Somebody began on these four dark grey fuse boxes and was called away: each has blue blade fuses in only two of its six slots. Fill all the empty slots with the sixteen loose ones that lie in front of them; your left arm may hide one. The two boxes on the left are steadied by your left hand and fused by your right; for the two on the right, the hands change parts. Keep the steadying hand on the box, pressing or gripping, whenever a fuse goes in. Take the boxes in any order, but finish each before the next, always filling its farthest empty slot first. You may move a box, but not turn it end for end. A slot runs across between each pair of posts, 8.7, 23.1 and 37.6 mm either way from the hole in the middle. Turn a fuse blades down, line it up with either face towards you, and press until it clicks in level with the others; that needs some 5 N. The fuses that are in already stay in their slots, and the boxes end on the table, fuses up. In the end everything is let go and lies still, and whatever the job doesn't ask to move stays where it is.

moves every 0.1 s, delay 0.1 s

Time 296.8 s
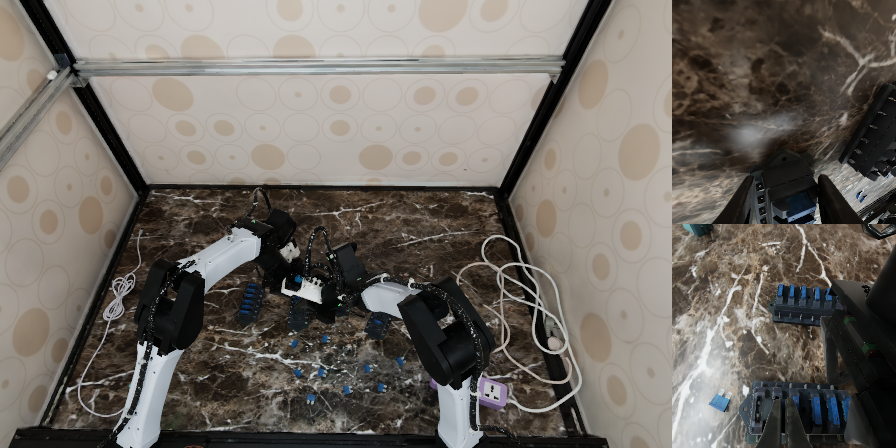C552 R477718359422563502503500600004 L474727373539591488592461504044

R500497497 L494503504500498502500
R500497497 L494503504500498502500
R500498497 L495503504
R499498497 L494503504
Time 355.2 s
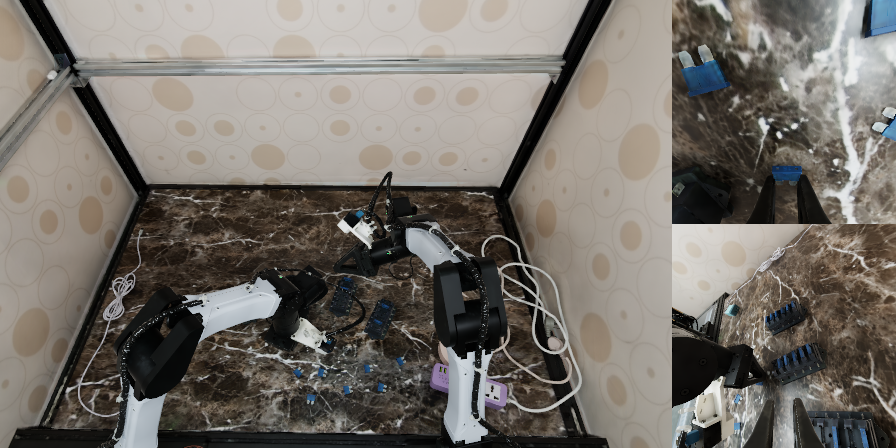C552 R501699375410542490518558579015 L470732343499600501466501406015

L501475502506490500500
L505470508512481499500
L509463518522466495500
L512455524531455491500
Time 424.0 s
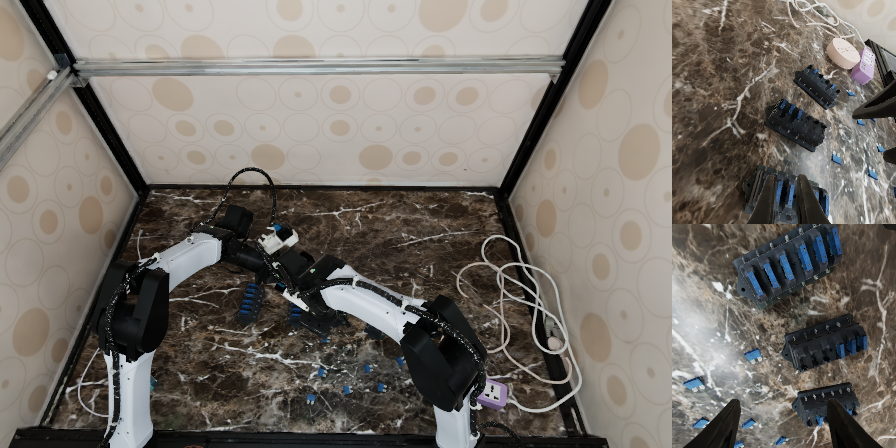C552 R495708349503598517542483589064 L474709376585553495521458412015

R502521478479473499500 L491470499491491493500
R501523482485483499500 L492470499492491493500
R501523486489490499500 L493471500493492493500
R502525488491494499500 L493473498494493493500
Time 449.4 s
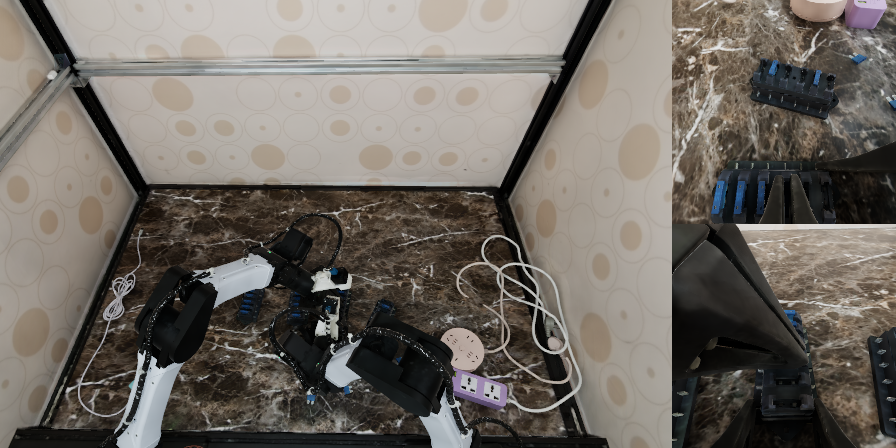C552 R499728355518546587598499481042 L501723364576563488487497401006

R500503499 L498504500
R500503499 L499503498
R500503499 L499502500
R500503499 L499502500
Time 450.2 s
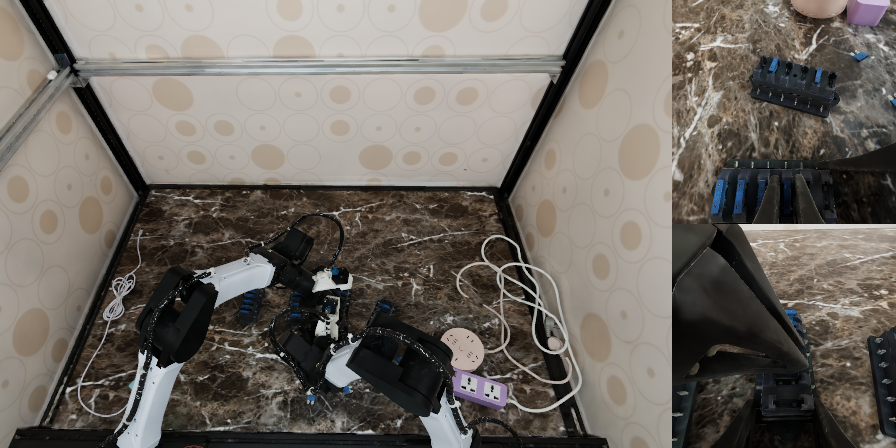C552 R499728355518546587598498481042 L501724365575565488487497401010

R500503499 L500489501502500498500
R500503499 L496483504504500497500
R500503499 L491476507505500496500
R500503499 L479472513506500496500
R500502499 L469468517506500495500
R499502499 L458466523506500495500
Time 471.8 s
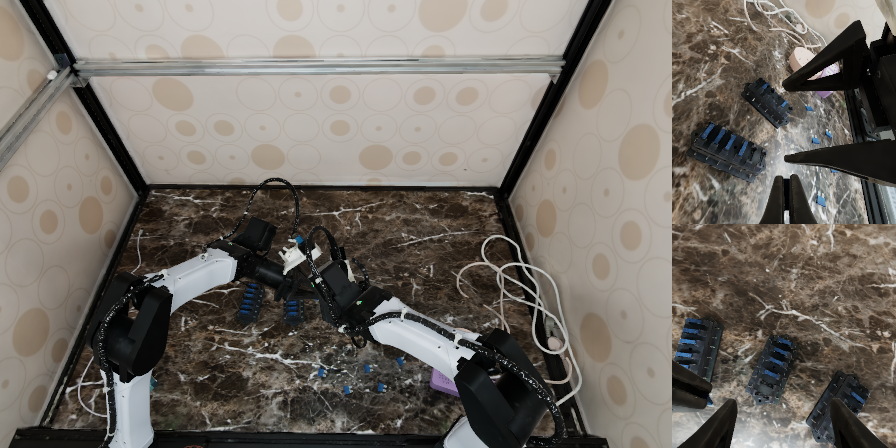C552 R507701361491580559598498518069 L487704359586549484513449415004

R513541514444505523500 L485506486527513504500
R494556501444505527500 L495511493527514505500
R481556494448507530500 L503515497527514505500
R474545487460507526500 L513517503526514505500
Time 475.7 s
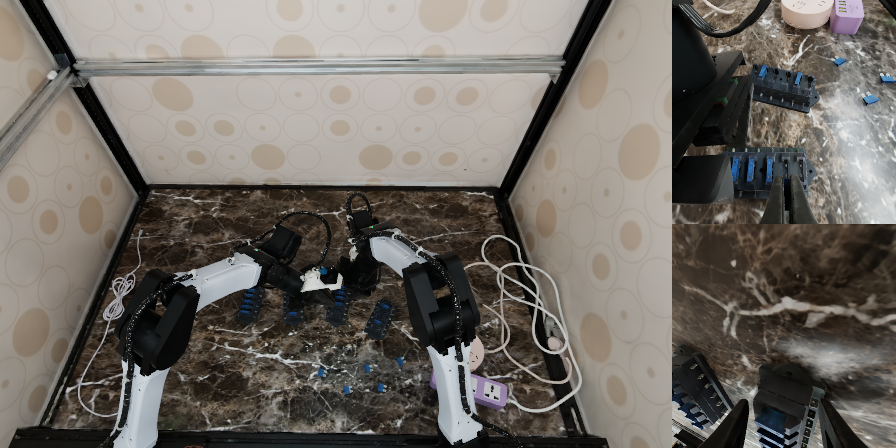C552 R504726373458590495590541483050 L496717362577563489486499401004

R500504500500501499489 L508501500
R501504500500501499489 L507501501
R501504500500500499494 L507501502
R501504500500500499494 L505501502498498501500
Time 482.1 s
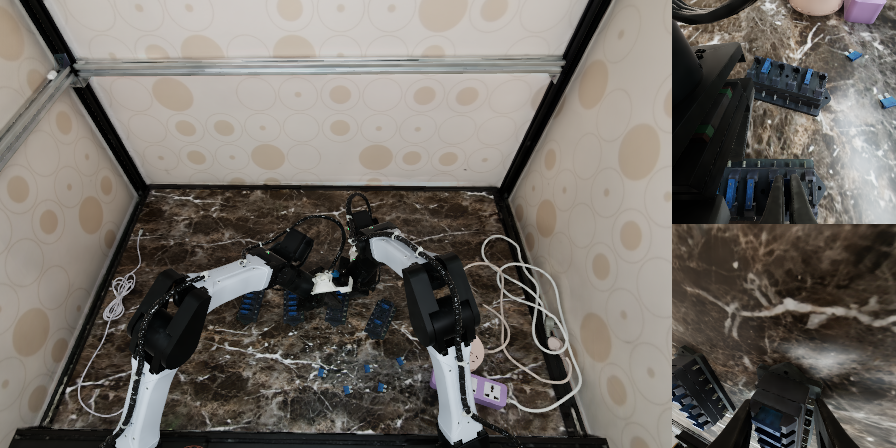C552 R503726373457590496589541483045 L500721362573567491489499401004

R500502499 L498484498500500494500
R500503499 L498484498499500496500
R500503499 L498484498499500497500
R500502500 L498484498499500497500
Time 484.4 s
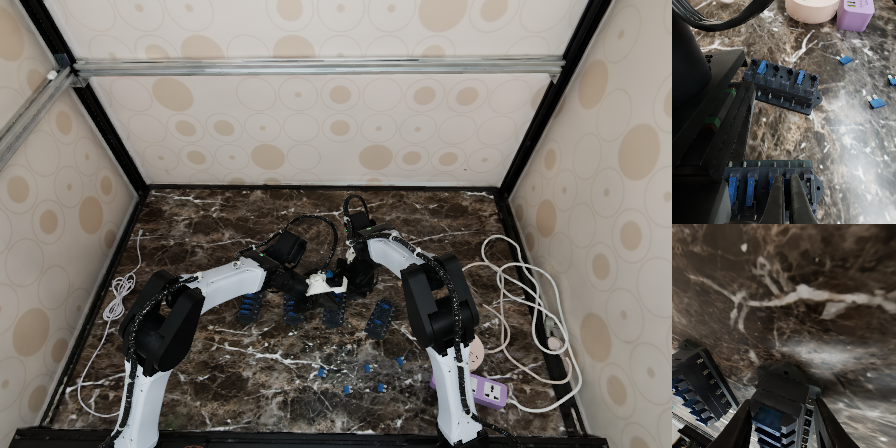C552 R502726372456590494589543483045 L498720361575565490490497401004

R505503504 L503494502502501498500
R504503503 L503494502
R504503503 L503495502
R504503503 L502496502
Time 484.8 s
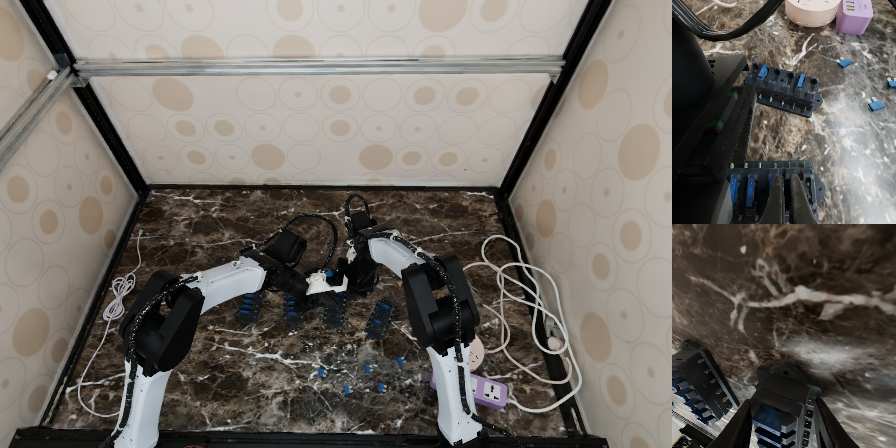C552 R502726372455589494589543483045 L498719361576564490489497401004

R504503503 L502497501
R504503503 L501498501
R503503503 L497509503501498503500
R503503502 L493527502499497508500
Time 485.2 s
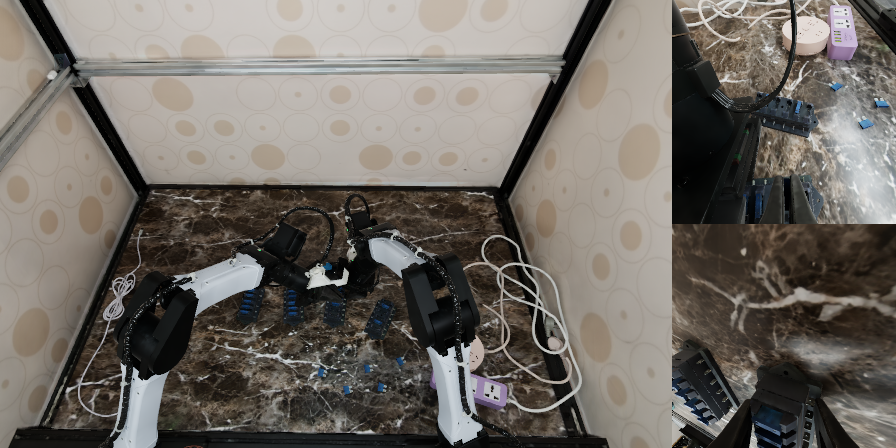C552 R502725372455589494589543483045 L501710361581557489486501401004

R503503502 L491534501497496510500
R503503502 L491534501497496510500
R503503502 L491533501497496509500
R503503502 L492529500498497508500
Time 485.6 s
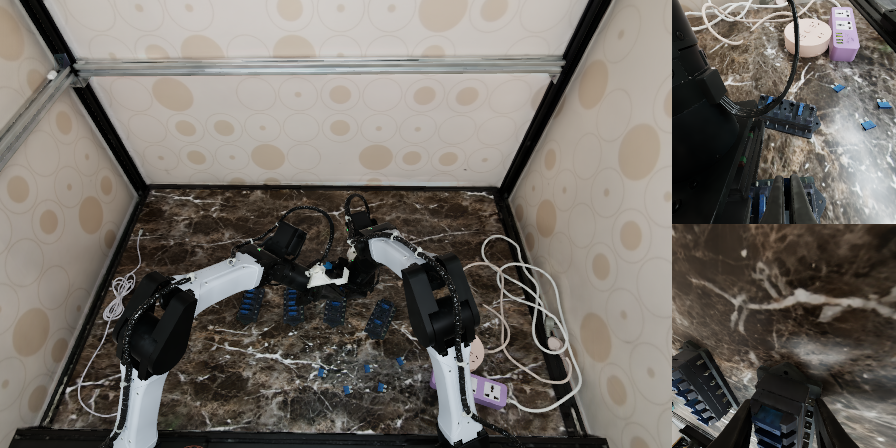C552 R502726372455589494589543483045 L501711361581558490486501401004

R503503502 L494519500499498506500
R503503502 L497506502500499503500
R503503501 L499499501
R503503501 L500497500
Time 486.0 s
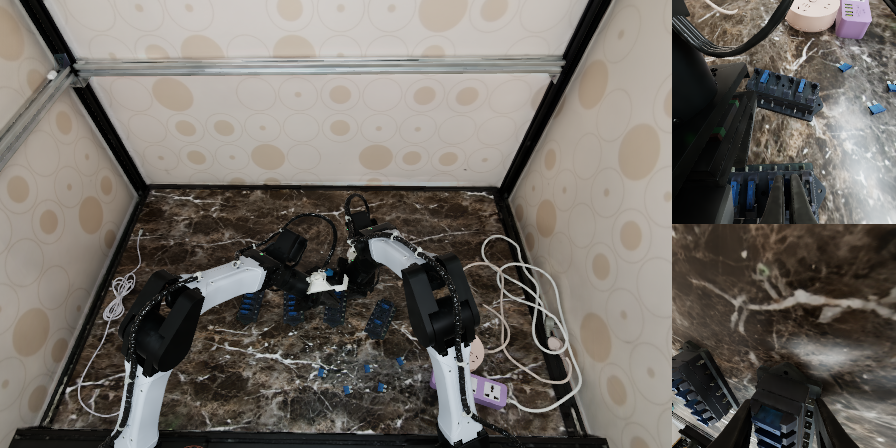C552 R502726372455589495589543483045 L499718361577563490489498401004

R503503501 L500497500
R503503501 L501497501
R503503501 L500495501
R503503501 L500494501501500499500
R503503501 L501493502
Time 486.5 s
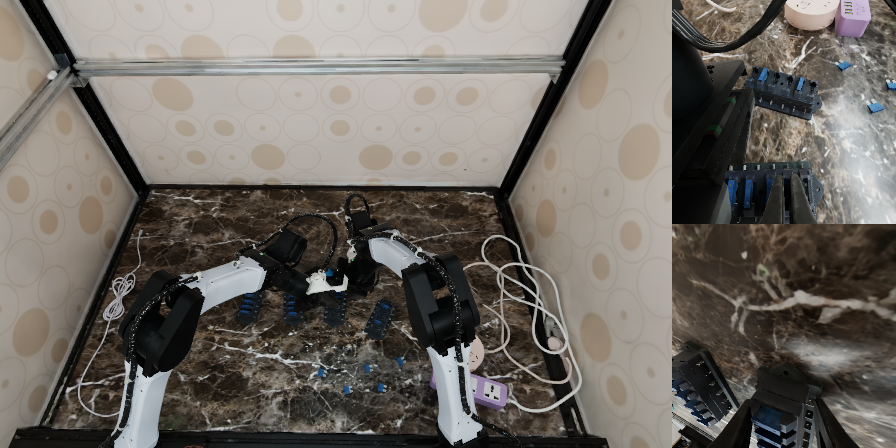C552 R502726372456589495589543483045 L498718361577564490488498401004

R503503501 L502491503502499498500
R503503501 L501491503
R503503501 L502491503
R503503501 L502491503
R503503501 L501491503
R503503501 L501491503
R503503501 L502491503
R503503500 L501492502
R503503500 L501492501
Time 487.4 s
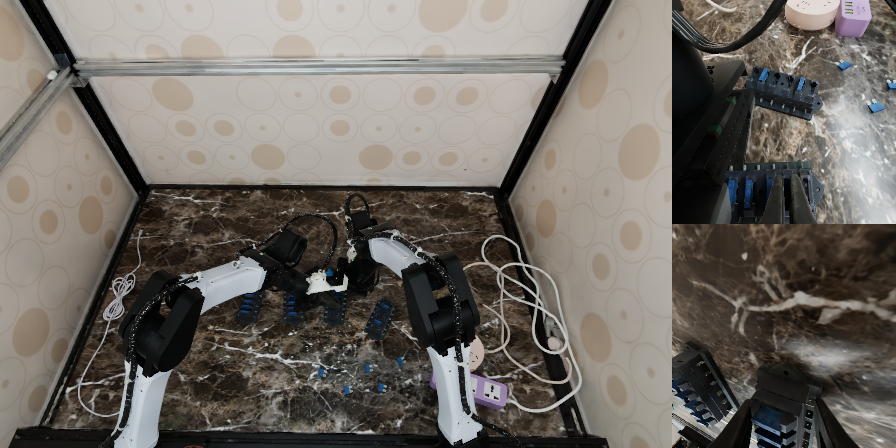C552 R502726372456589495589543483045 L499718361577563490489498401004

R503503500 L500493501
R503503500 L500495500
R503503500
R503503500
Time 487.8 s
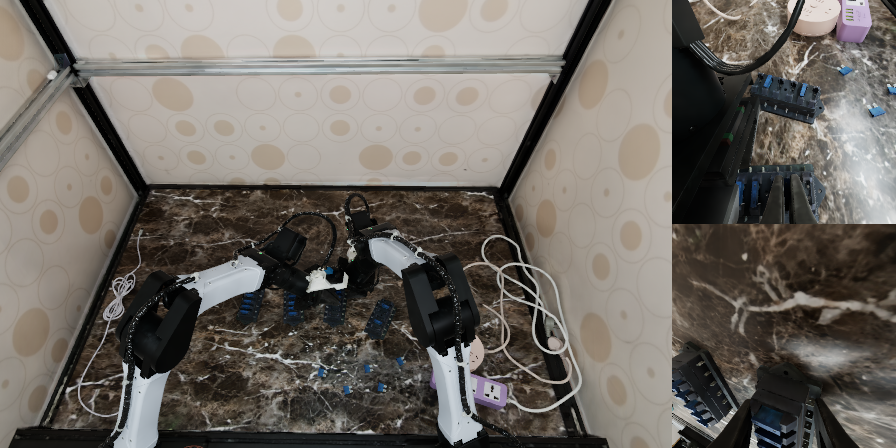C552 R502726372456589495589543483045 L499716362578562491489500401004

R503503500 L499502499
R503503500
R503503500
R503503500
R503503500 L499502499
R503503500 L499502499499499501500
R503503500 L498503499
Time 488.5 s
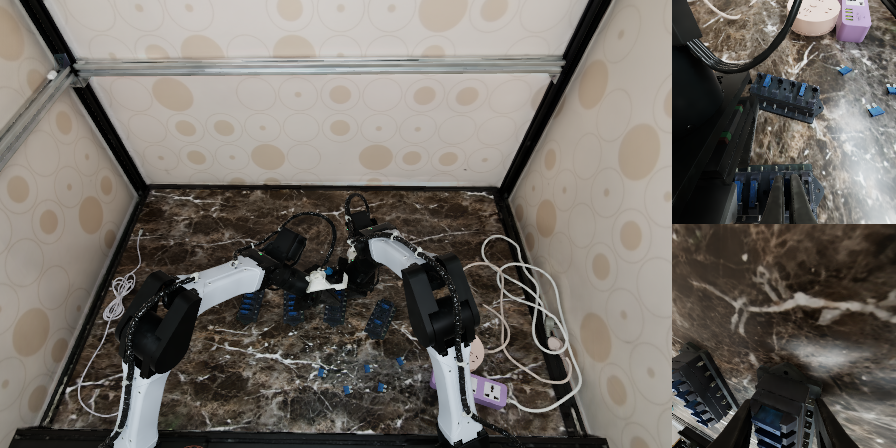C552 R502726372456590495589543483044 L499716361578563491489499401004

R503503500 L498502500
R503503500 L498502500500498500500
R503503500
R503503500
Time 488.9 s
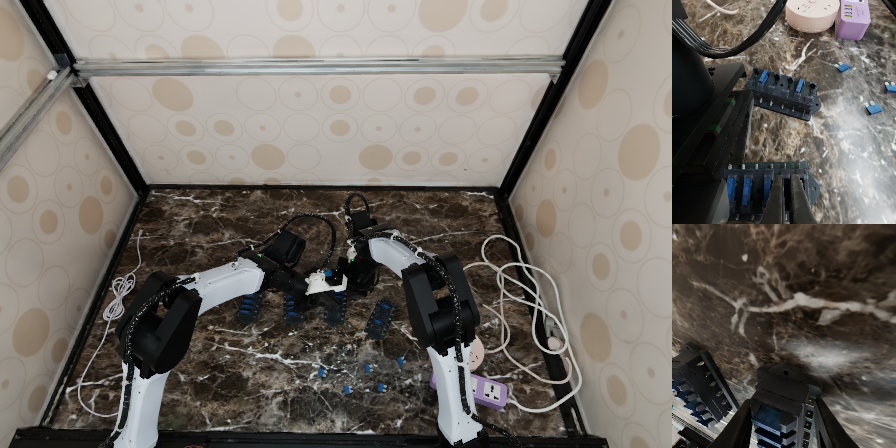C552 R502726372456590495589543483044 L498718360577563491490498401004

R503503500 L501497503
R503503500 L500497503
R503503500 L500498502
R503503500
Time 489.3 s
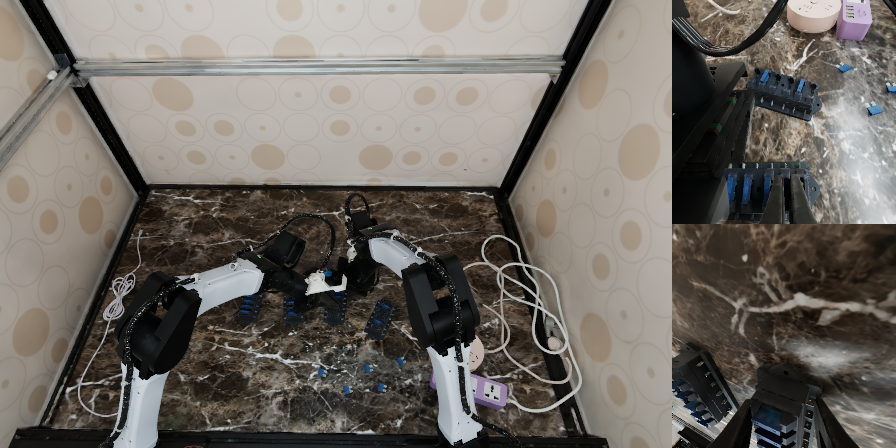C552 R502726372456590495589543483044 L498717361578563492491498400004

R503503500
R503503500
R503503500
R503503500
R503503500
R503503500
R503503500
R503503500
R503503500
R503503500 L500506500498500501500
R503503500 L500511501497500502500
R503503500 L499516500496500503500
R503503500 L499520499495500503500
R503503500 L496526497494499505500
R503503500 L494533494493499508500
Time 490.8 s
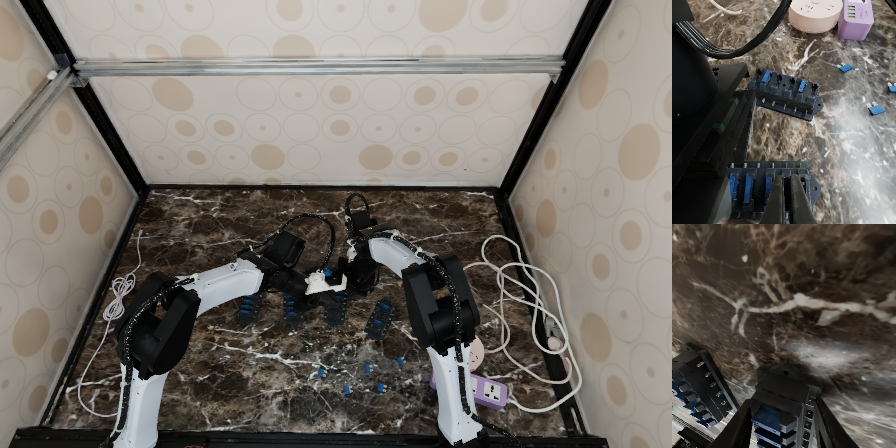C552 R502726373456590495589543483044 L498717361577563492491499400004

R503503500 L492533494493498508500
R503503500 L490533494492498509500
R503503499 L496521497495499504500
R503503500 L501511498497501500500
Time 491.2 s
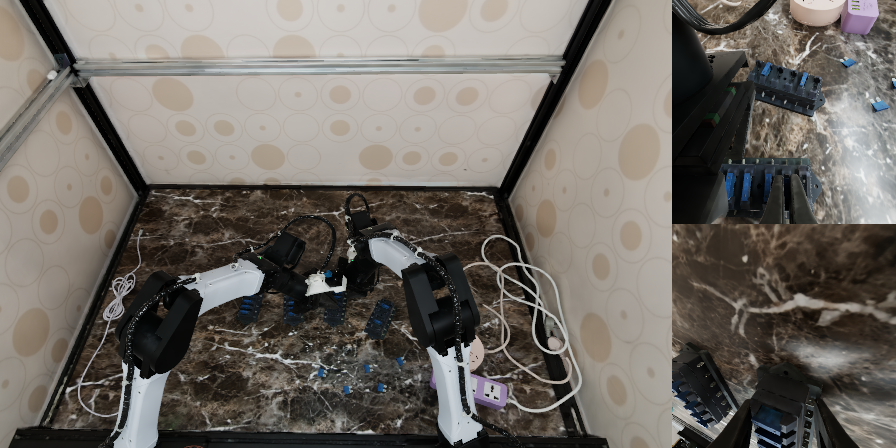C552 R502726373456590495589543483044 L498719361576564493492498400004

R503503499 L502511498497501500500
R503503499 L501512498497501501500
R503503499 L501512498497501501500
R503503499 L501512498497501501500
R503503499 L501512499497501501500
R503503499 L500512499497501501500
R503503499 L500511499497501501500
R503503499 L501509498497501500500
R502503499 L501507499
R502503499 L500507499
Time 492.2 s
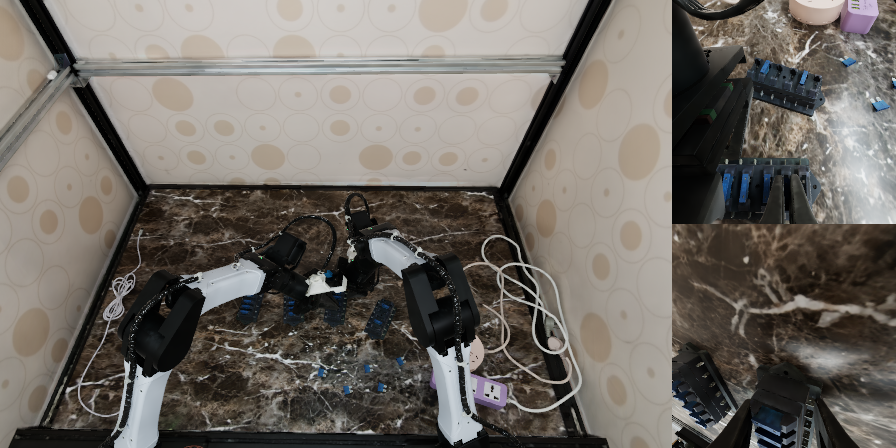C552 R502726373456590496589543484044 L498720361577564491492496400004

R502503499 L499506499
R502503498 L499506499
R501502498 L499505499
R501503498 L499504499
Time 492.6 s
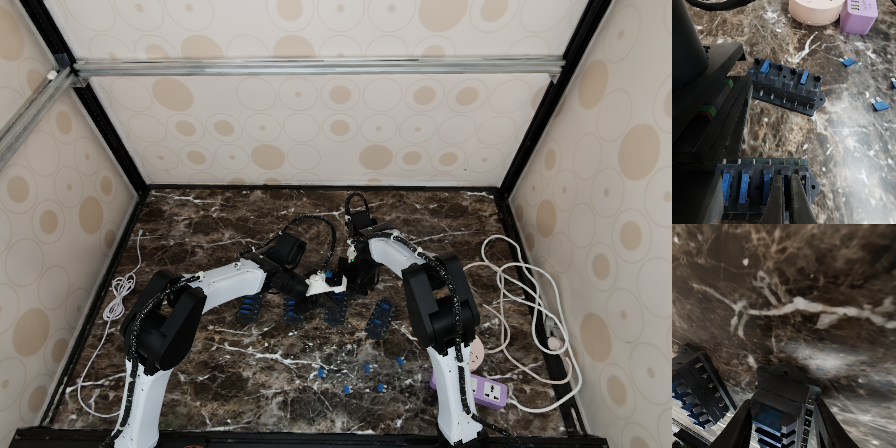C552 R502726373457590496589542485044 L498721361577563490491495401004

R501502498 L498502499
R501502498 L498501498
R501502498 L498501498
R501502498 L498501499
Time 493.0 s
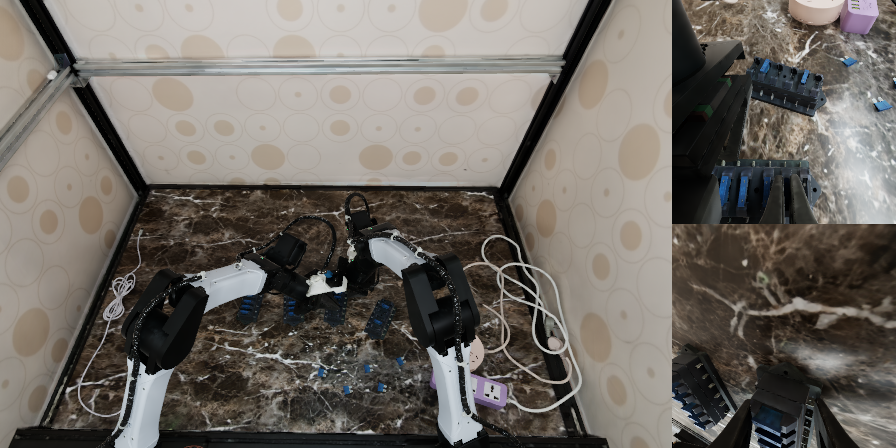C552 R502726373457590496589542484044 L498722361577563490491495401004

R501502498 L498501499
R501502498 L498500500
R501502498 L498500499
R501502498 L498500500
R501502498 L498501499
R501502498
R501502498 L482534487493499513500
R501502498 L465567474486498525500
R501502498 L452585470484496532500
R501502498 L439603466481494540500
R501502498 L428614452475494547500
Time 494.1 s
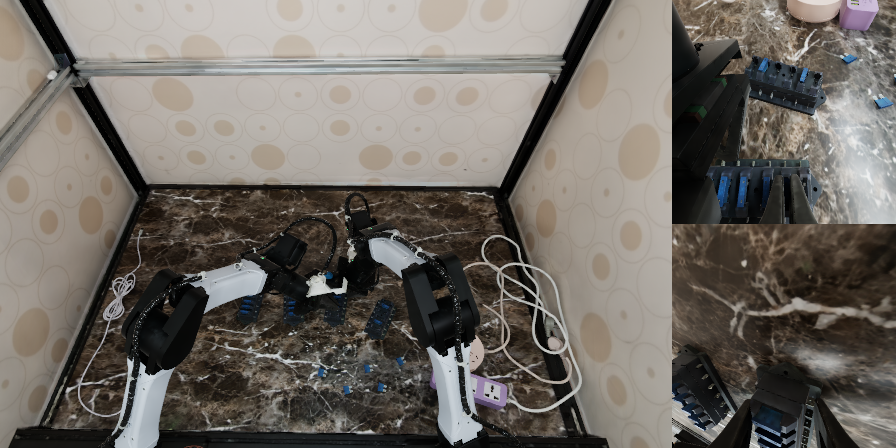C552 R502726373457590496589542484044 L498722361577563490490497401004

R501502498 L418622437469494553500
R501502498 L421619444473493551500
R501502498 L424613451476492548500
R501502498 L423610448474493548500
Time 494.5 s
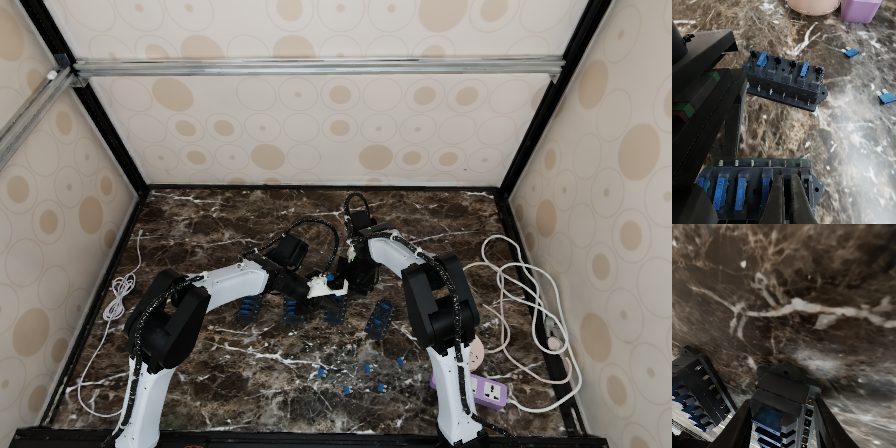C552 R502726373457590496589542483045 L498723361575565490489498401004

R501502498 L422611442472493549500
R501502498 L423612443472493548500
R502502498 L423610445473493548500
R502502498 L449576465481494532500
R501502498 L476540484489496516500
R501502498 L490520491494499506500
R502502498 L504496500499501497500
R501502497 L502499498498501497500
R501502498
R501502498
R502502498
R501502497
R501502498
R501502498 L502501499
R502502497 L502500498
R501502498 L502501498
R501502497 L502501498
R502502498 L501501498
R501502497 L501501498
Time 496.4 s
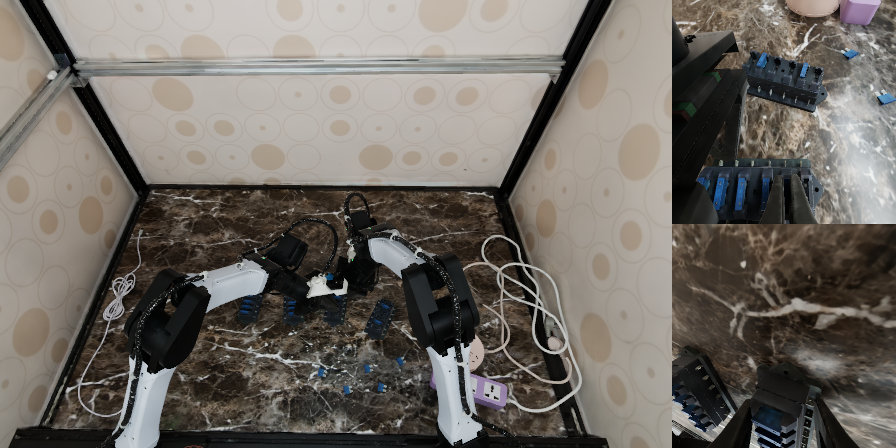C552 R502726373457590496589542483044 L498723361576564490489497401004

R501502497
R501502498
R501502498
R501502498 L500501500500500501514
R502502498 L500501500500500501506
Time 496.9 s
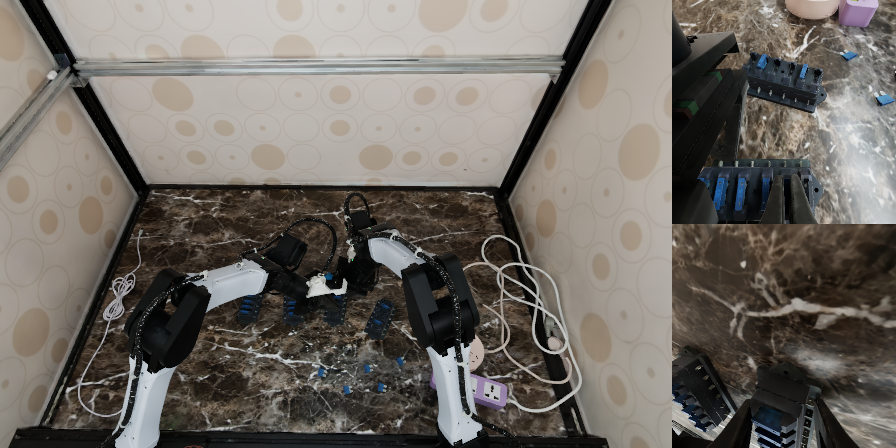C552 R502726373457590496589542483044 L498723361577563489489497401006

R502502497
R501502497 L499500503
R501502497 L499500502
R501502497 L499500502
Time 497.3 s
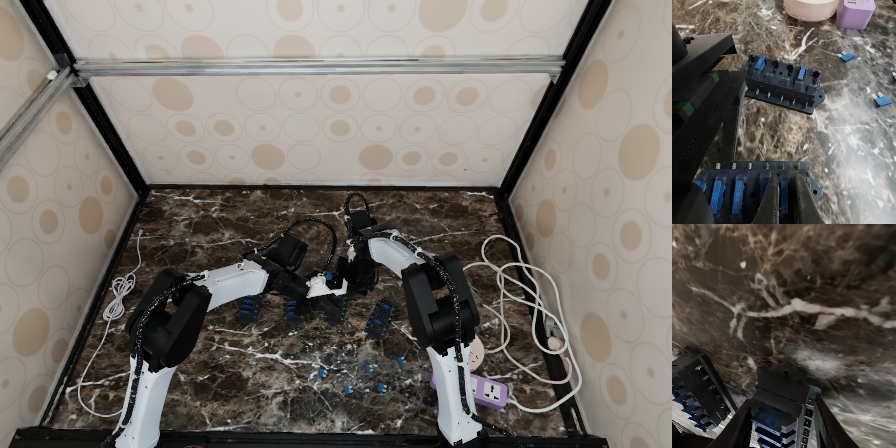C552 R502726373457590497589542483044 L498723361577562488488496401010

R501502497 L499500502
R501502497 L499499502
R501502497 L499498502
R501502497 L500492503502499500500
R501502497 L500487503503499499500
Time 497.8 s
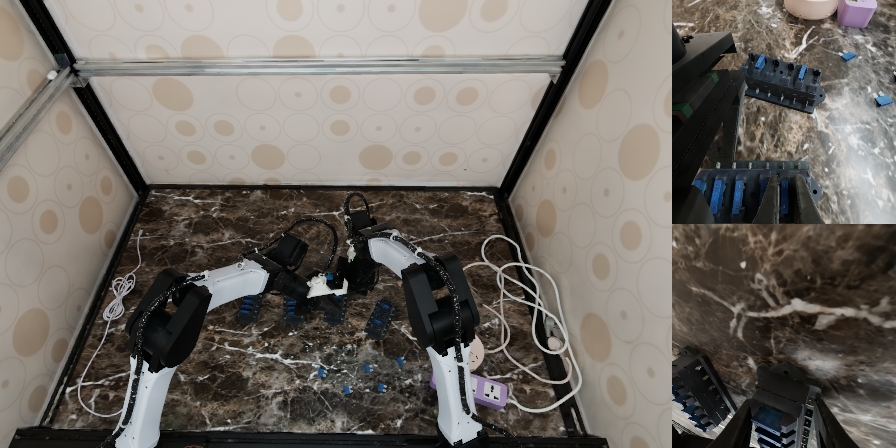C552 R502726373457590497589542483044 L498723361576563488488496401010

R501502497 L495481504505499497500
R501502497 L491474504506499497500
R501502497 L477470502507499496500
R501502497 L466466499507500495500
R502502498 L456465497506501494500
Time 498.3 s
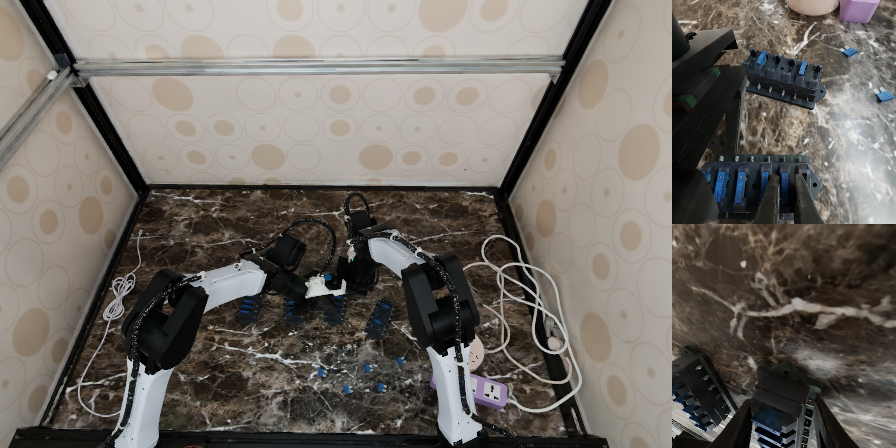C552 R502726373457590496589542483044 L495722361576565491490498401010

R502502498 L453466497505502493500
R502502498 L467466499507504491500
R502502498 L479465499508505490500
R502502498 L494467498508506489500
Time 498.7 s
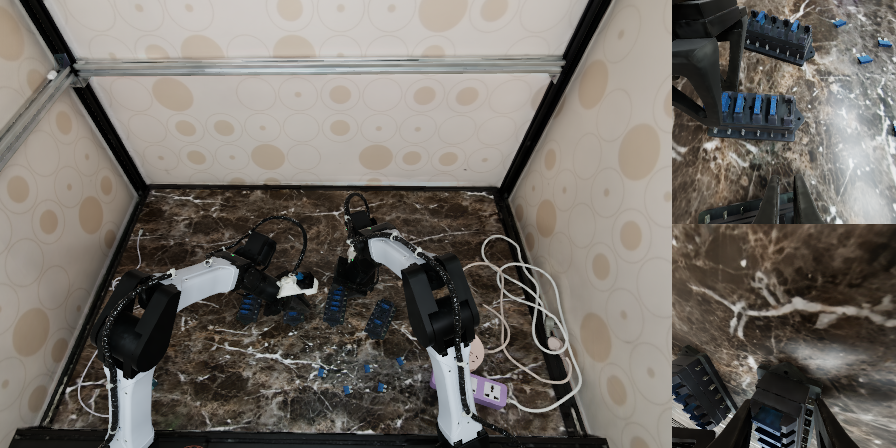C552 R502726373457590496589542483044 L479721360573568492494496400010

R502502498 L502468498508505489500
R502502498 L506469499507505489500
R502502498 L507469501507504489500
R502502498 L507467503507504489500
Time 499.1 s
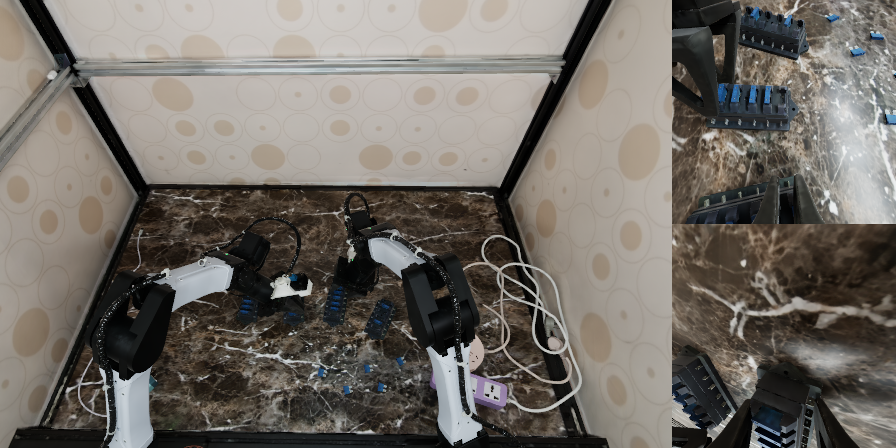C552 R502726373457590496589542483044 L477721359573568491491496400010

R502502498 L507468503507503489500
R502502498 L507471503507503490500
R502502498 L505479503505502492500
R502502498 L503491502502501495500
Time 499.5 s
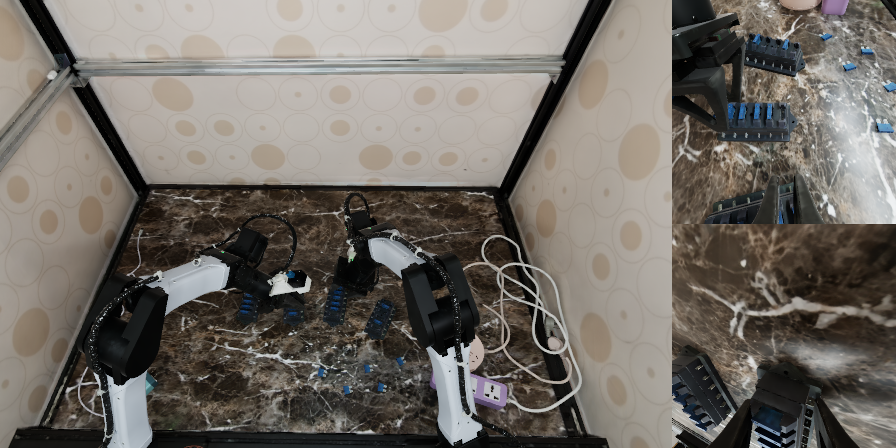C552 R502726373457590496589542483044 L479714359577563492489502401010

R502502498
R502502498 L500503501
R502502498 L500504500
R501502499 L499504500
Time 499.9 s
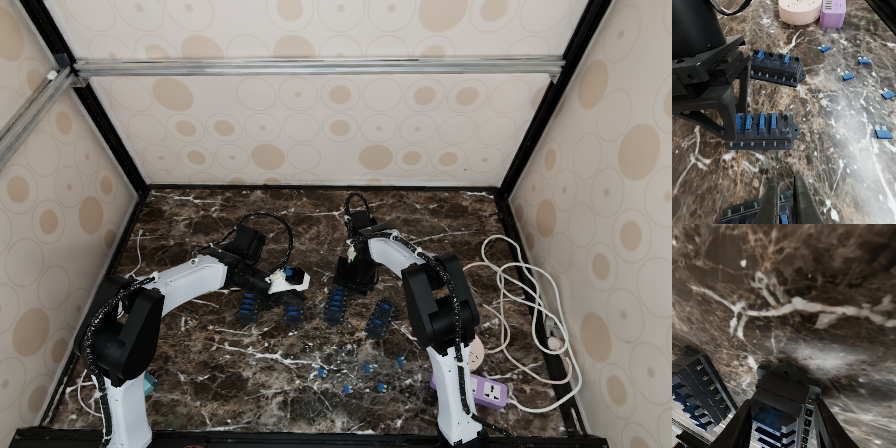C552 R502726373457590496589542483044 L479712360580560493488504401010

R501502499 L499504500
R501502499 L499504500
R501502499 L499503500
R501502499 L500503500
R501502499 L499503500
R501502499 L500503500
R501502499499499500521 L500503500499500501506
R501502499499499500521 L500503500499500501506
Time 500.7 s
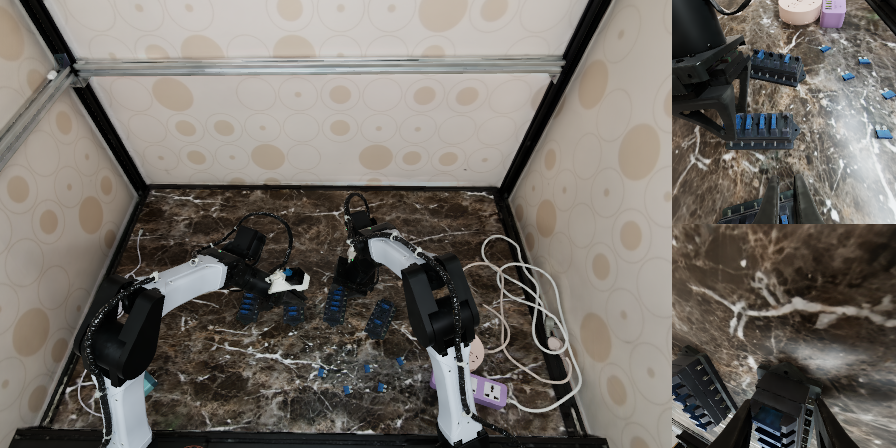C552 R503726373457590496589541483047 L479712360580560493488504401011

R500500498499499501514 L500503500
R496498496 L500503500
R496498496
R496498496
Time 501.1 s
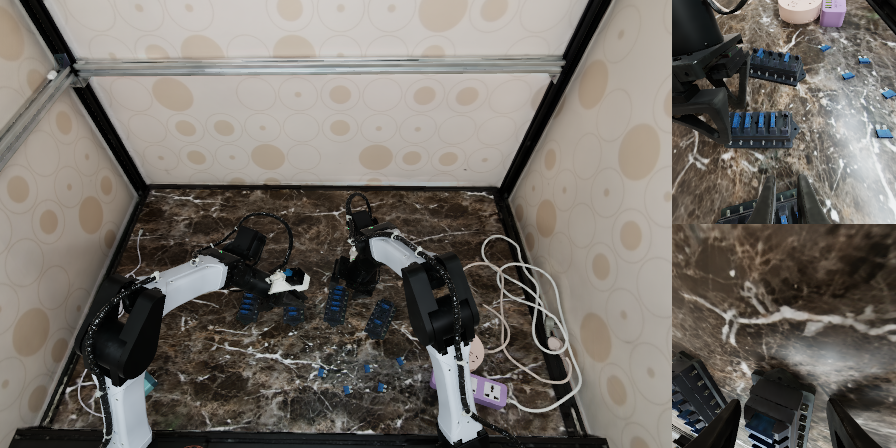C552 R504727374458591497590541482064 L479713360580560493488503401015

R497495496 L500499501
R498491496 L500498501500499500500
R501482496 L499496503498497500500
R504473497 L499495505496496499500
R505462497 L497492506493494499500
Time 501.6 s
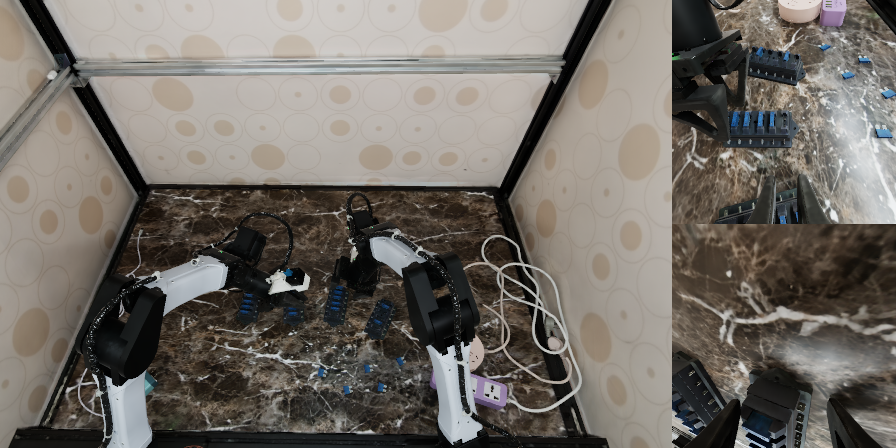C552 R505727374460592496590539482064 L479713360579560492489502401015

R502450499500498504500 L497489508491492498500
R498442499502497506500 L497488509489491497500
R497436498503497507500 L498487507487491496500
R495438493503494507500 L499486507486491495500
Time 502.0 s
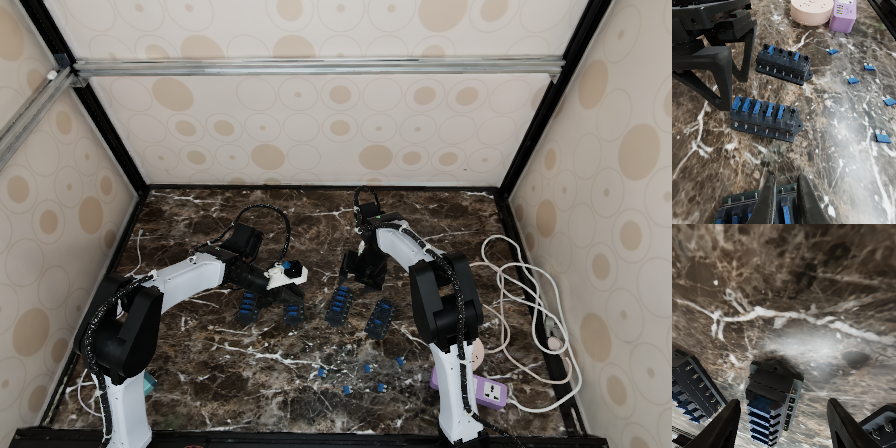C552 R510722375464593494592534479064 L477712362580560494496495400015

R493438489505491506500 L499486506486491495500
R485447474509478504500 L499487506486492495500
R478458458513466501500 L499486505486492495500
R469472438516450498500 L499486506486492494500
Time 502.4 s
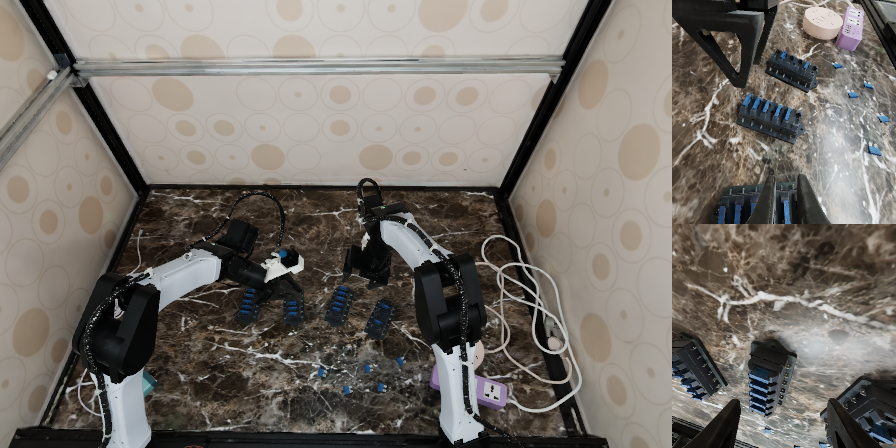C552 R513715373467594492594532488064 L476709364582558495506483402015

R461485423518437495500 L499486505486492494500
R458493421520429495500 L499485506486492494500
R459496426521425497500 L499485506486492494500
R462496434521427498500 L500485506486493494500
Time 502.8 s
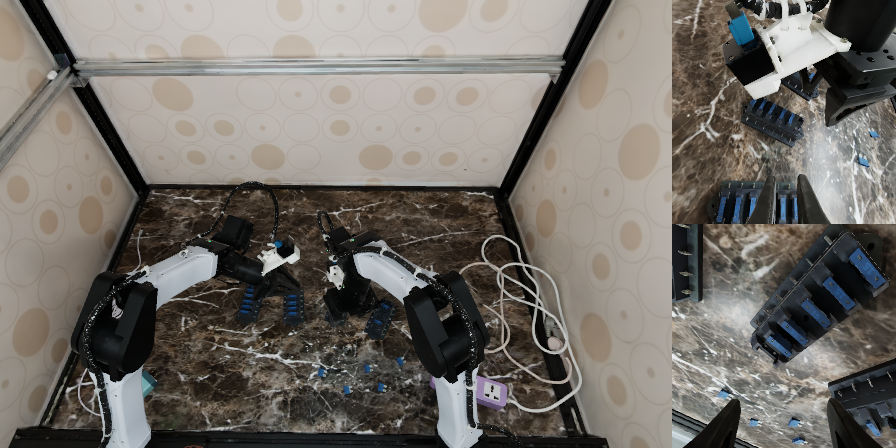C552 R505718348487598485586519547064 L475707366584555495513471405015

R463497439519430499500 L500485506486493494500
R468496454516443502500 L499485506486493495500
R472496467512456504500 L499485506486493495500
R479494484508474507500 L498485506486493494500
